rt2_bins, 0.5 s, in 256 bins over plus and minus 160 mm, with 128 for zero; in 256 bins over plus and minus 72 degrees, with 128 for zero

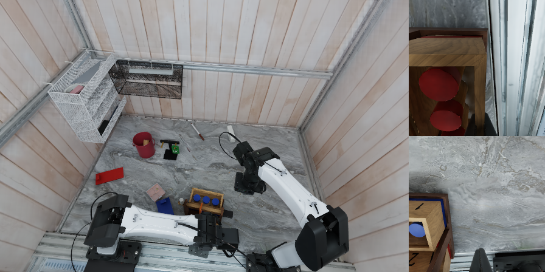R 225 -185 156, 1 1 -100, -13 -99 -1, 0. L 54 -22 93, 17 9 -98, -98 14 -16, 7. Camera -106 -41 880, 64 4 -77, 9 -100 2

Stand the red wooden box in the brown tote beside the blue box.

0 128 128 128 128 128 128 255 135 131 123 124 138 128 255
